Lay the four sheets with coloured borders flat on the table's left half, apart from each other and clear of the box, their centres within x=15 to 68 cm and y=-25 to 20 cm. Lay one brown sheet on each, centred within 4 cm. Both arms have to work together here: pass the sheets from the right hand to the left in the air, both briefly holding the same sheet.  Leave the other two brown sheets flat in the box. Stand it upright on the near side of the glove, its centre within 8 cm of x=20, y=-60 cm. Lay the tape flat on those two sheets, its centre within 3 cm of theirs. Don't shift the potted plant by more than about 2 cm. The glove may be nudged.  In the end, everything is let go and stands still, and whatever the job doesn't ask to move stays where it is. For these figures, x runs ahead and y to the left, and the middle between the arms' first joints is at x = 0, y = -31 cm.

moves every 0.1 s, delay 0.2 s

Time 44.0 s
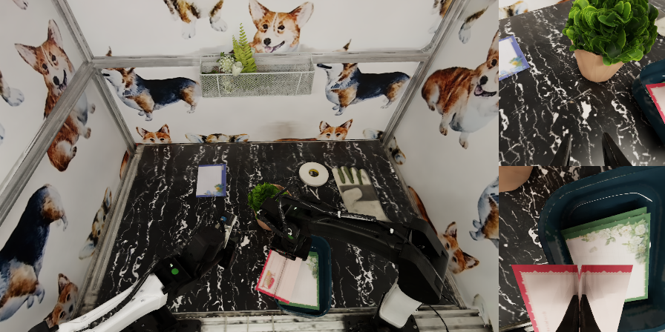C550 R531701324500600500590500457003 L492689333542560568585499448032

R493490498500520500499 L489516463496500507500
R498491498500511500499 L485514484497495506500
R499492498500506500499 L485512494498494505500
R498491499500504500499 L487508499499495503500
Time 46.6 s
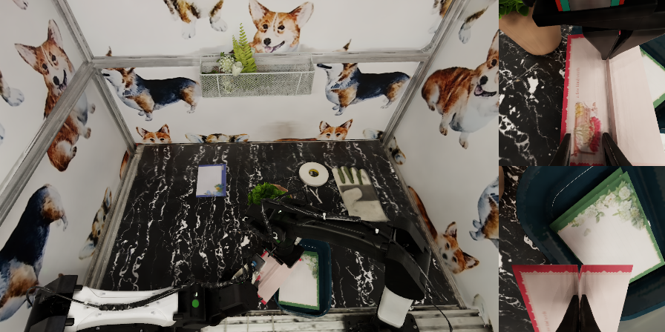C550 R529699321507600499573494432003 L506698309546568557574507433032

R488500501500502506499 L517503497498505494491
R491500500499502505499 L514500494498506495472
R494500500499502503499 L512500493497506496477
L510502493497505498493
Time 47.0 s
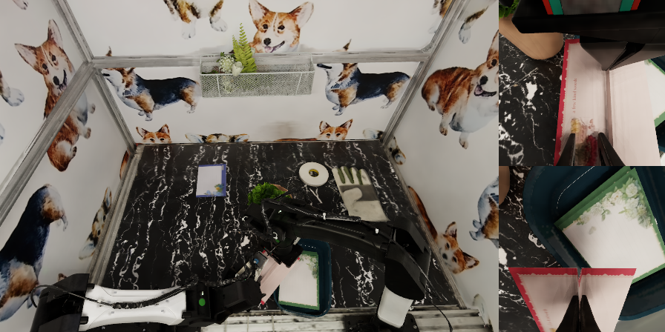C550 R527699321504600500573497431003 L509700311547565560576505435015

R503500499 L508503493497505499500
R504500500 L507503493497505499500
R503500500 L506503494497504499500
R502500501 L504503495497503500500
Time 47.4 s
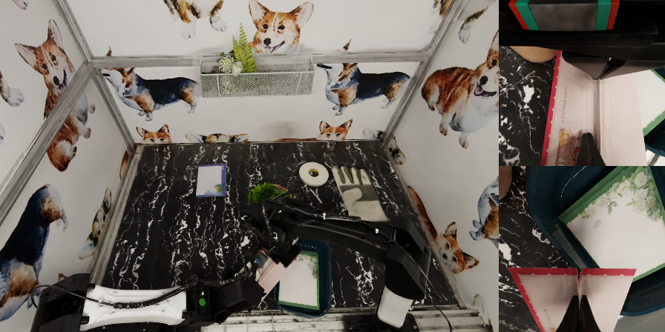C550 R525699321501600499572498431003 L510699311549564559575504434000

R500500502 L503503496498502500500
R499500503502500501540 L501502497
R498500503502500501540 L500502497
R506489505502499499537 L498499501
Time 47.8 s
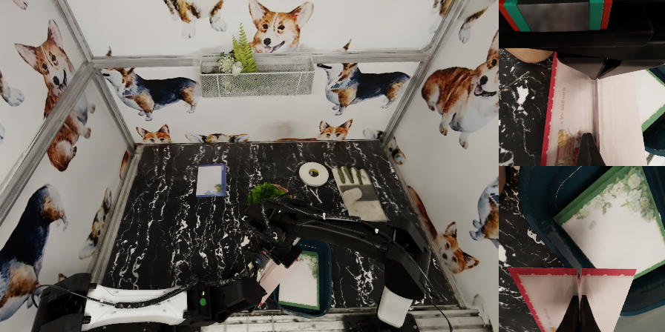C550 R525699320501600498572498430010 L512700310551565556573501432000

R518479502500498494513 L497496505503497500500
R535475502499489493507 L487496510503495500500
R551478501499480492500 L478496514503493500500
R570495498499463490500 L456496522503488501500
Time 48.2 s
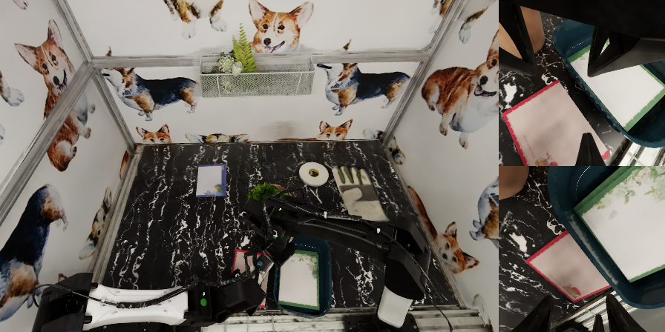C550 R520696323493600501571506429054 L512701308553567552570499429000

R579511493499449490500 L438498529503484502500
R569521490498448489500 L425501538502482503500
R550520492499453492500 L420506541501482505500
R527512494499466494500 L425512547499484507500
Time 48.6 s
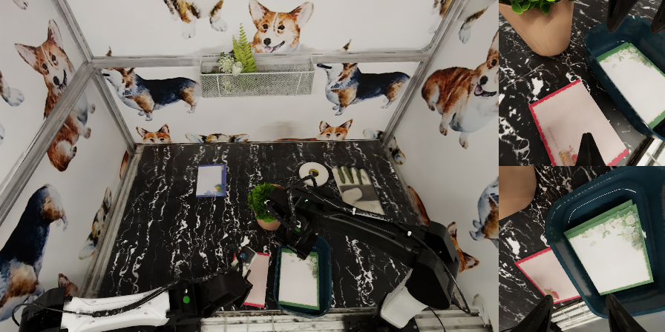C550 R537694326495600502586505450054 L500699315549563560579497438000

R517507493499477495500 L435515548498488507500
R514503493499485495500 L445516551497492506500
R515503492498490494500 L455511555499496503500
R516503491498492494500 L461504562503497500500
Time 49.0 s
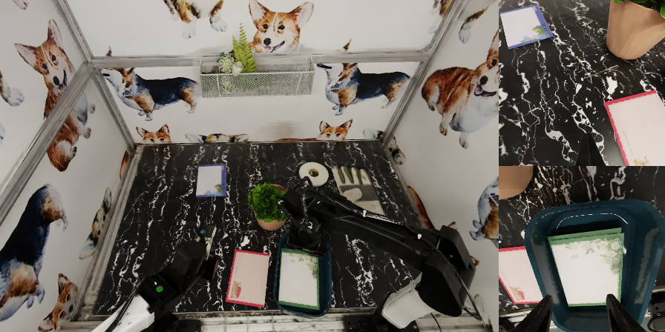C550 R543697327495600502597505475054 L472702333527566570594499465000

R516504490497494493500 L462494570507496499500
R515503491498496494500 L461481580513494498500
R512501494498497495500 L456476586515492499500
R509500497499499496500 L452478586515490501500
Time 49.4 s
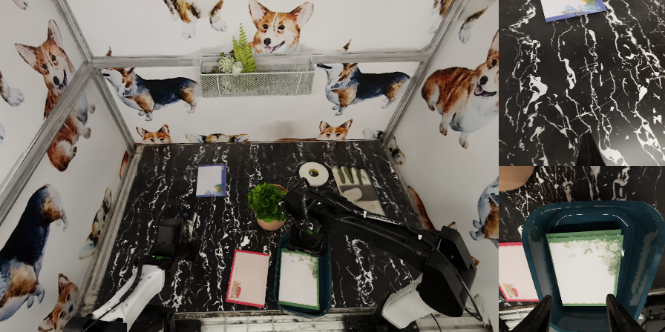C550 R544697326497600501598503481054 L455713348516575564598498479000

R505500499 L448483583513489502500
L448487577511488502500
L448489572509487502500
L458489556507489502500
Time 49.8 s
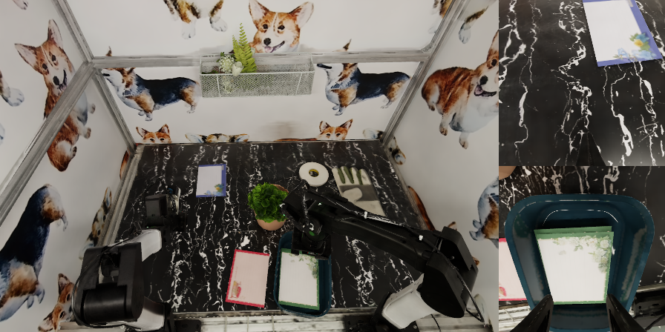C550 R547698324500600499599499483054 L439713372507571570600498491000

L466490542506491502500
L478491523504493501500
L485493513503495501500
L489494508502496501500
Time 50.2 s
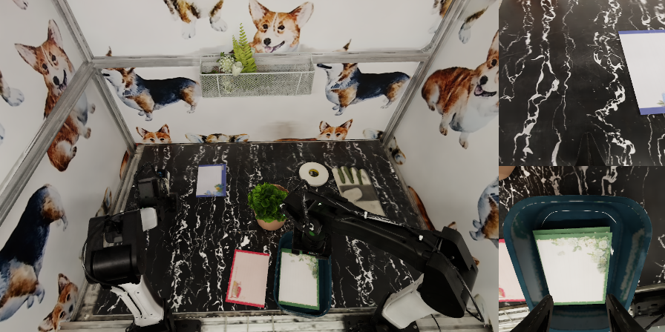C550 R547698324501600499599499483054 L429712388501568573600499499000

L490494507502496501500
L490494507502496501500
L490494507502496501500
L491495506502497500500
L494497503
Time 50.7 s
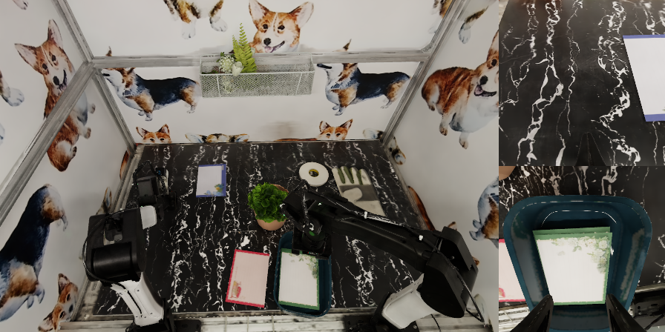C550 R547698324501600499599499483054 L428712389500567574600500501000

L497498502
hold
hold
hold
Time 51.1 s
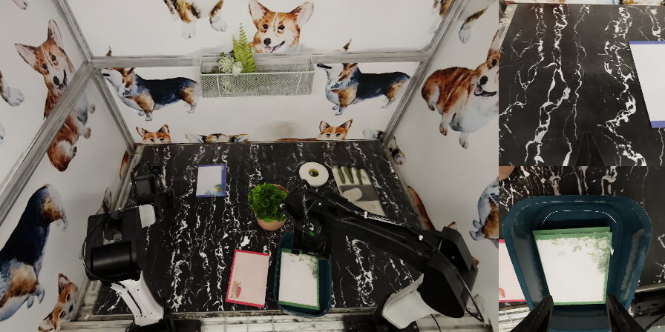C550 R547698324501600499599499483054 L426711390498567575600500503000

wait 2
R496500498500493501500
R493500494500487501500
R487499487500471500500
R480499479500457500500
R475499475500445500500
R474499476500438500500
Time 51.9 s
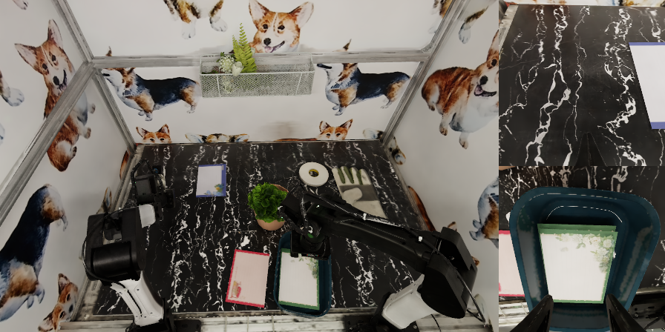C550 R545698322501600500600499497054 L425710391498566575600500504000

R472499481500435500500
R471499484500433500500
R470500489500432500500
R470501492500431500500
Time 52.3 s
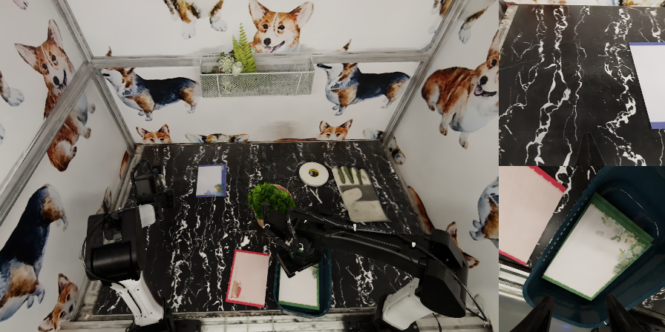C550 R536697315500600500585500552054 L425710391498566575600500504000

R470502496500430500500
R469502498500429500500
R469502498500429499500
R469502497500428499500
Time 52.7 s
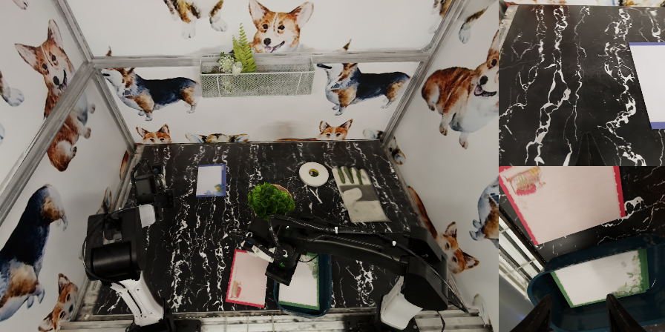C550 R526698313500600500537500593054 L425710391498566575600500504000

R470502496500428499500
R471503495499428498500
R471503495499428498500
R471503494499428498500
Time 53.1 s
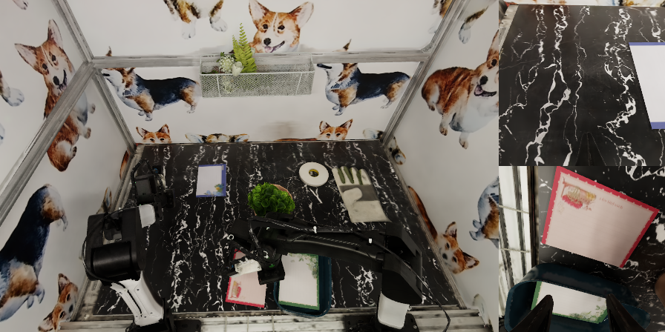C550 R514698314499600501471499596054 L425710391498566575600500504000

R474504493499430497500
R476504493499433497500
R483504493498445496500
R489504494498456496500
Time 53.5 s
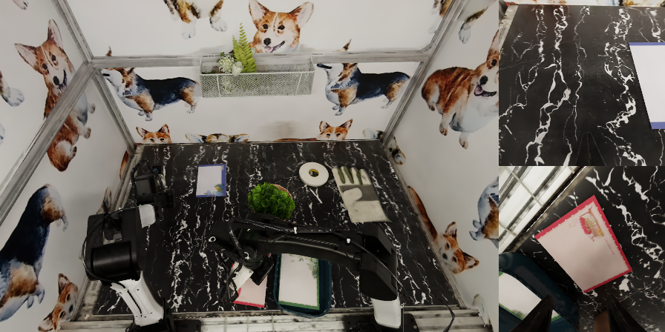C550 R503699313498600502419497558054 L425710391498566575600500504000

R498504494498471496500
R502503493498482496500
R504503493497489496500
R503503493497493497500
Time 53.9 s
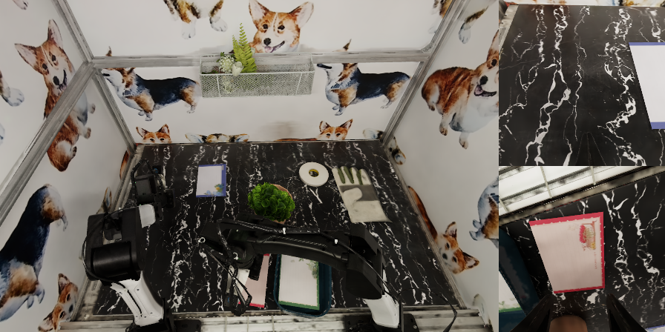C550 R498699313498600502403497524054 L425710391498566575600500504000

R503504493497495497500
R503504493497496497500
R502504494498497497500
R501503495498498498500
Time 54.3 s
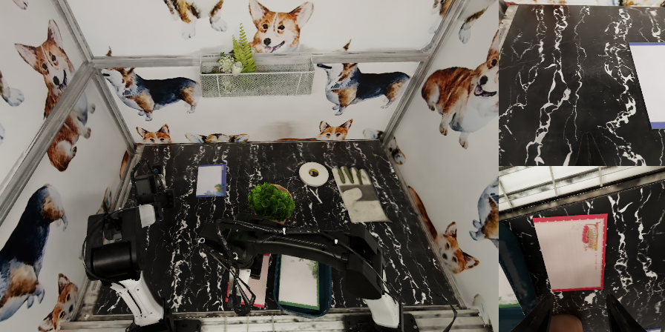C550 R498699313499600502402498518054 L425710391498566575600500504000

R500501496
R500499498
hold
hold
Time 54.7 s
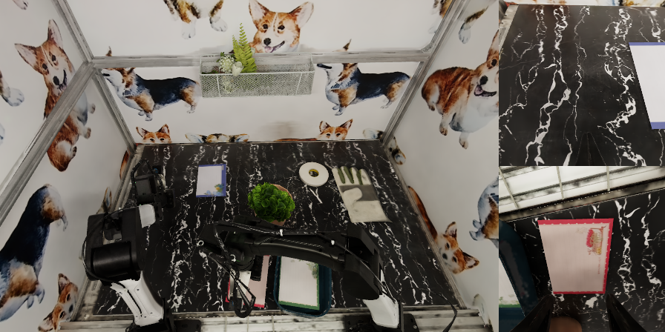C550 R499700312501600501401501516054 L425710391498566575600500504000

hold
hold
hold
R502510496
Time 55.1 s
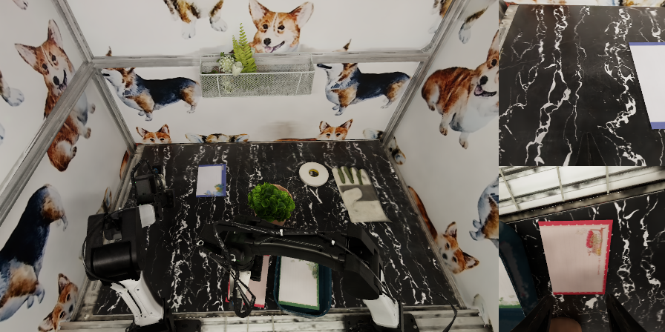C550 R499700311501600500401501516054 L425710391498566575600500504000

R503520493500499501500
R506543488
R504555486501499503500
R498549492502500506500
R489536499503501509500
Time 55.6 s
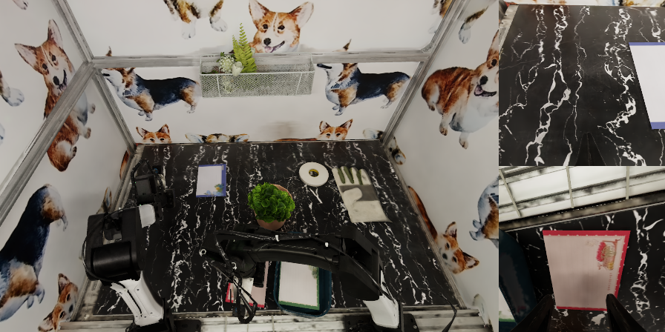C550 R503710308506600498401507514054 L425710391498566575600500504000

R484524504503502510500
R488521504502502507500
R497521502501502504500
R503522500
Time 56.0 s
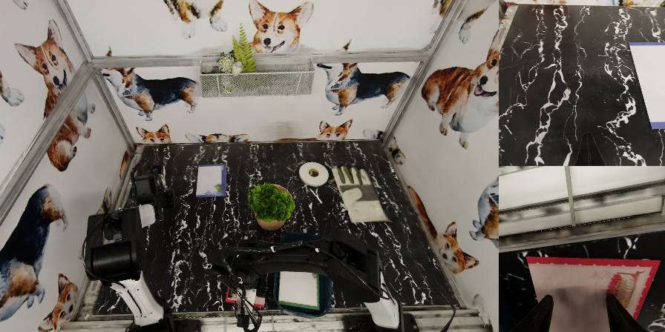C550 R502722306502600499401502512054 L425710391498566575600500504000

R504516500
R504514500
R504514500
R504514500
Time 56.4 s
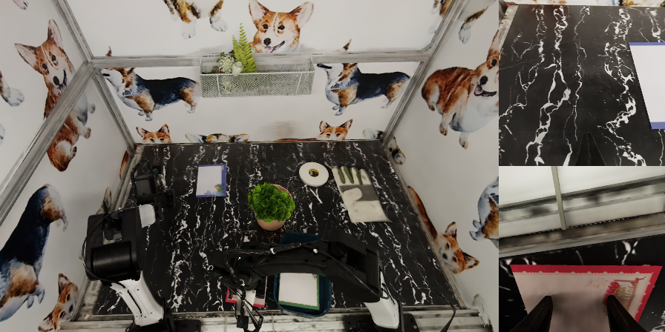C550 R502724306500600500401500512054 L425710391498566575600500504000

R505514500500502500495
R505514500500502500495
R505514500500502499494
R505514500
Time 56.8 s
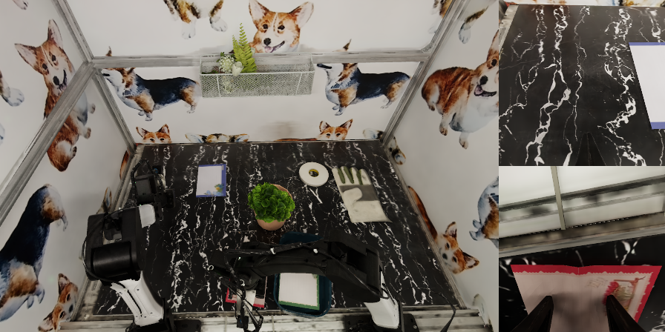C550 R502724306499600500401499512051 L425710391498566575600500504000

R505514500500502499495
R504514500
R504514500500502499490
R504514500500502499491
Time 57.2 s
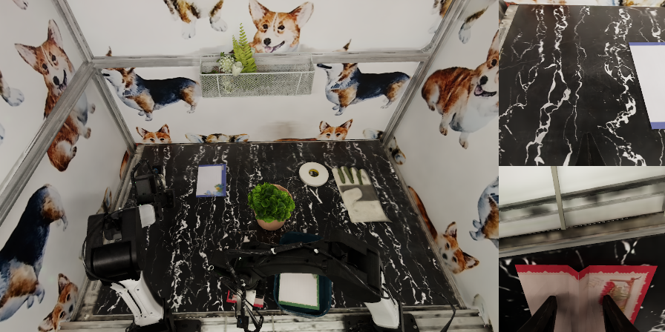C550 R502724307499600500401499512045 L425710391498566575600500504000

R504514500500502499460
R505515500500502499464
R506514500500502498487
R505514500
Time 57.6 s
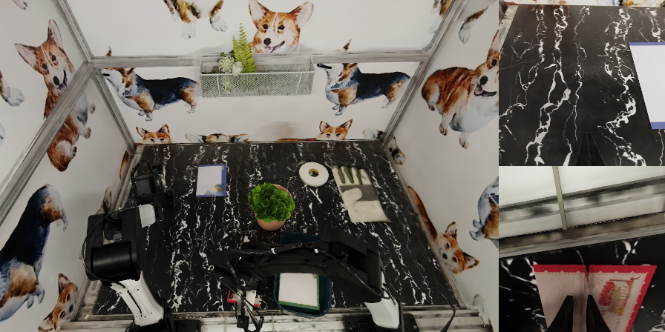C550 R502724306499600500401499513008 L425710391498566575600500504000

R506506500
R505499500
R503480501
R502460501
R500443502
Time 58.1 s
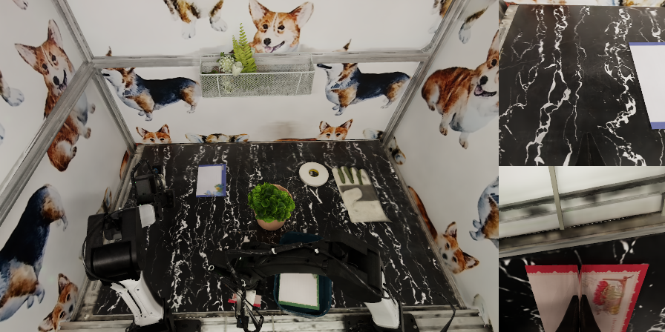C550 R502724306499600500401499513003 L425710391498566575600500504000

R500432502
R505440500
R509449499
R511466498
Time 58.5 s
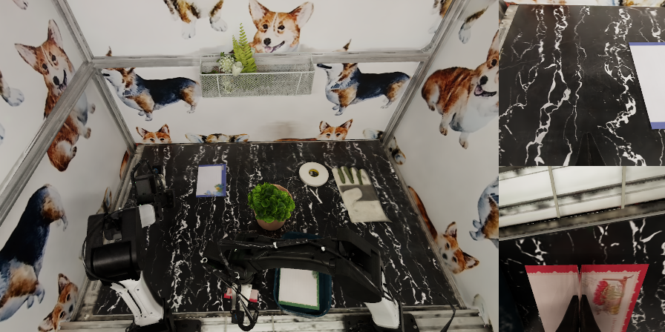C550 R498711307499600500401499513003 L425710391498566575600500504000

R510477498
R508482499
R504483500
R502483500501501503499
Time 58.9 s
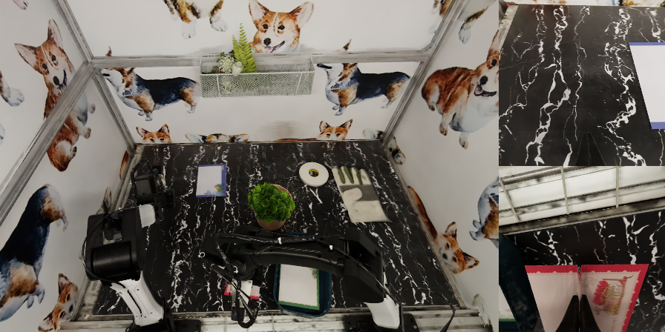C550 R500705307502600499401502513003 L425710391498566575600500504000

R500484501501501504499
R500488501501501503499
R499494501
hold
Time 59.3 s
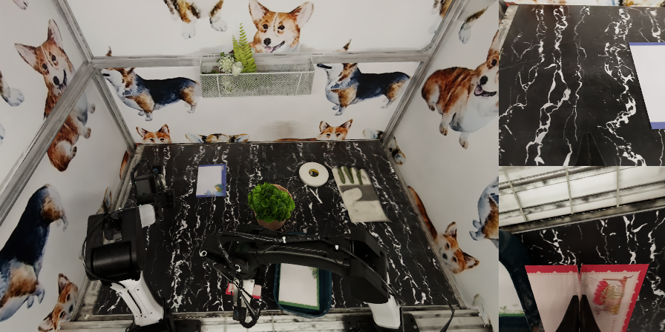C550 R501701307500600500401501514003 L425710391498566575600500504000

R500503501
R500503500
R500503500
R500503500
R500503501
R500503500
R500503500
R500503500
R500503500
R502503501500506499499
R503502501500513499499
R507502501500528499499
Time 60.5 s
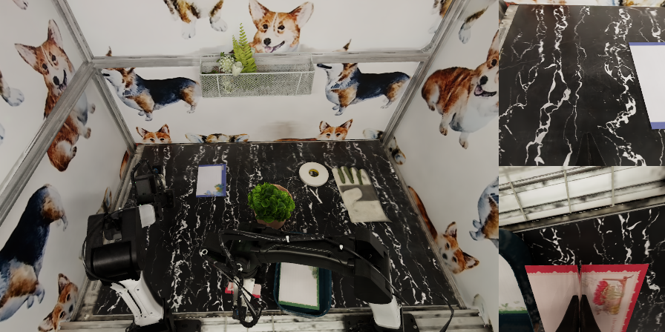C550 R501700307499600500401499515003 L425710391498566575600500504000

R511502502500541499499
R515501502500553499499
R515496502501560501499
R513491504502565503499
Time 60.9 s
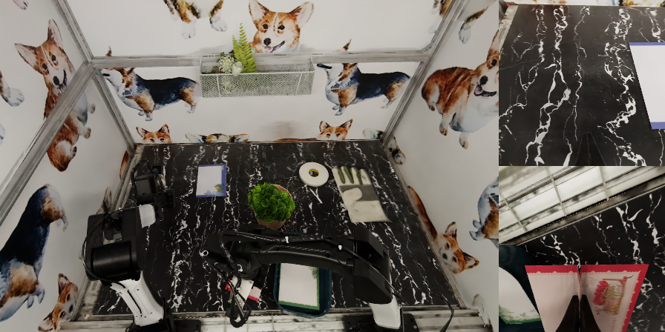C550 R503702307502600499408502539003 L425710391498566575600500504000

R512488505503567504499
R512490505502568503499 L505498494500501500540
R512492504502568503499 L511496488500503500540
R513493504502569502499 L523490475500506500527
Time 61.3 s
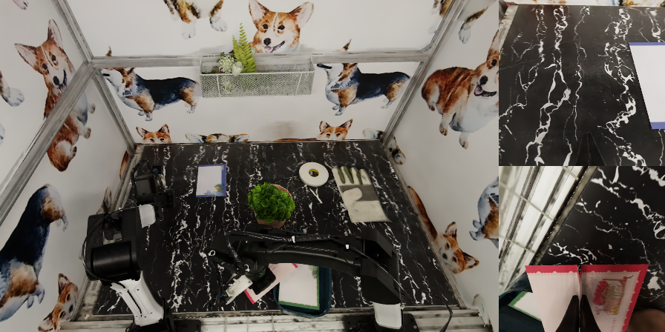C550 R508701307503600499447502585003 L425710391498566575600500504007

R512493504502569503499 L532483462500509500500
R512492504502569503499 L542476455501512501500
R512492504502569503499 L546475452501514500500
R512492504502569503499 L547481449499515500500
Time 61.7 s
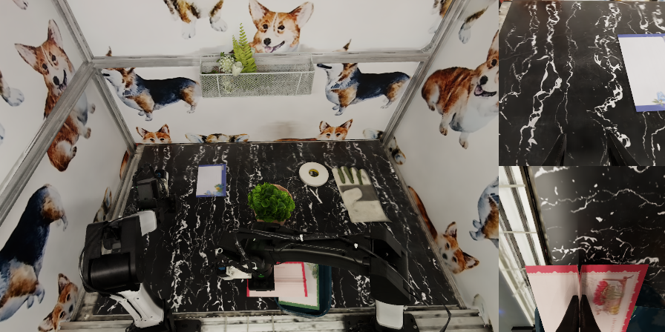C550 R513701308504600499509500600003 L431708384500566575600500500041

R511493504502569503499 L547487446497515500500
R512493504502569503499 L547491444496515500500
R511493504503569503499 L547494442495515500500
R511494506503568503499 L545497441494514500500
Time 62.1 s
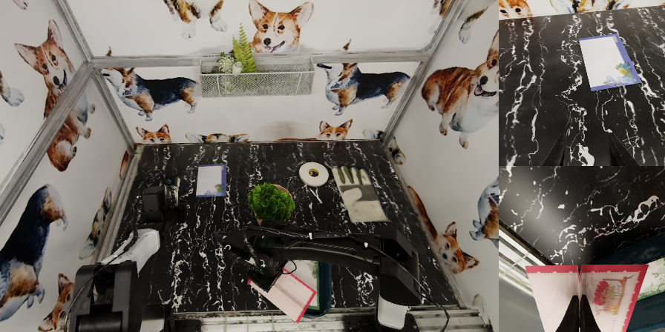C550 R518700308504600499568498573003 L445698371510563577599501486041

R510494509503568503499 L543500440494513500500
R509496517503569503499 L540504439493512500500
R508497523503569502499 L537508439492510501500
R507499529503566502499 L534511440492509501500
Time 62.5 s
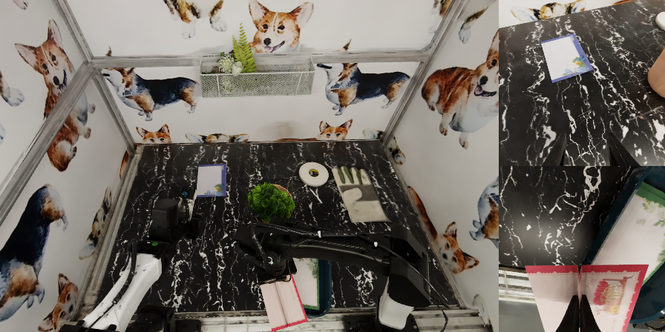C550 R522699309504600498599497516003 L462691355525561575594502467041

R506499531503563502499 L532513440492508502500
R503500527503551502499 L529516441493506503500
R500500521503539501499 L527516443493505503500
R497500513502524501499 L522515448494503504500
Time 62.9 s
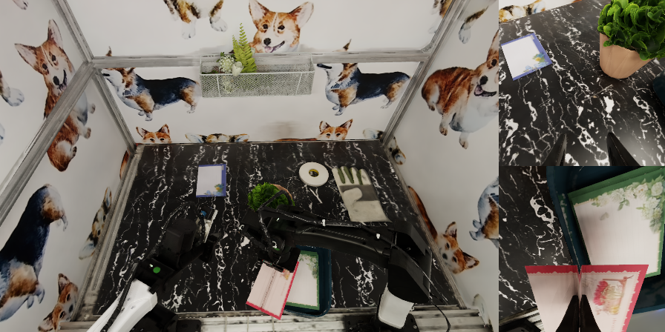C550 R525699317502600498588497453003 L479688337539561569587500450041

R496500509502514501499 L518514454495500504500
R497500506502507501499 L509511467497497504500
R497499505502503501499 L503506480499494502500
R497499505502502501499 L495502496501491501500
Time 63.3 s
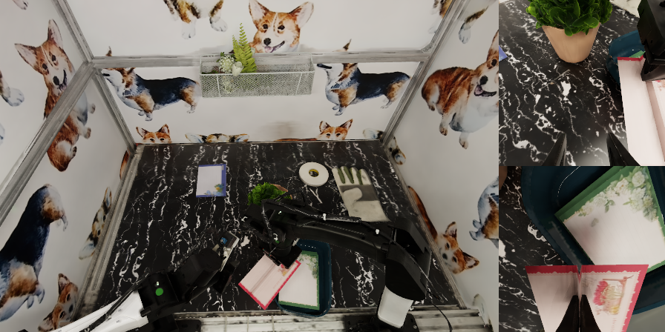C550 R525699320502600498574497433003 L492690317549564559577499436041

R497499505 L493498502501492500500
R497500504 L492497504501494500500
R499500503 L493497503501496501500
R500501502 L494498503501497501500
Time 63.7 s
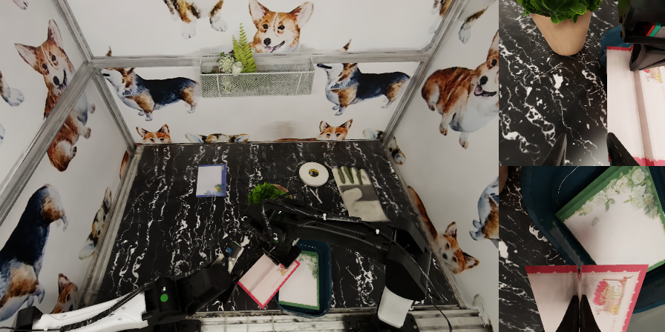C550 R525699320501600498572498431003 L494692314546565560579500439041

R501500502 L495498502501497501500
R501500502 L496499502
R501500502 L497499501
hold
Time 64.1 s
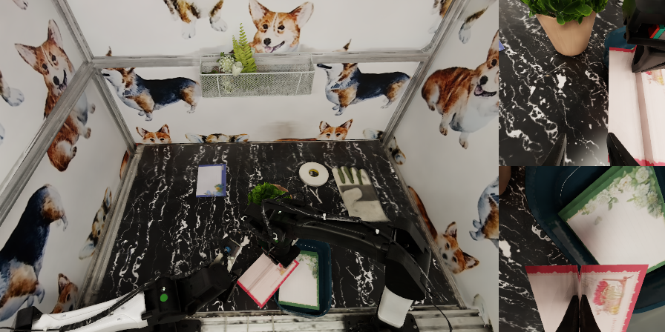C550 R524699320500600499572499431003 L493691314545565561581500441041

hold
hold
hold
hold
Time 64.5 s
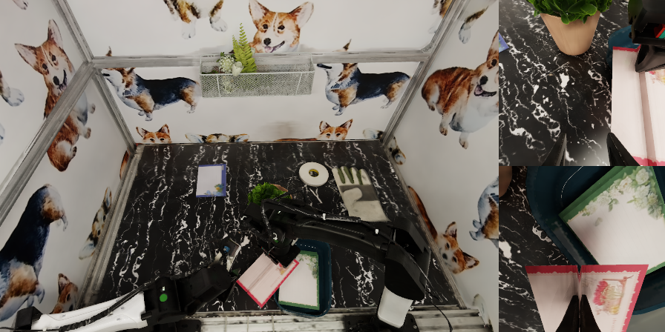C550 R524699321501600499572499431003 L492691315543565562581501442041

hold
L509500495500502499500
L517500491500504499500
L533500483500508500500
L544500480500509499500
